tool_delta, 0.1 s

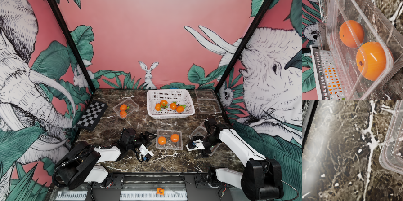R 264 785 266, -51 85 -13, -24 1 97, 80. L 18 790 335, 86 39 34, -35 92 -18, 79. Camera 882, 1 77 64, 100 -1 0

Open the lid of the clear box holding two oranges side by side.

R500500500500500500499 L505495508503502504501
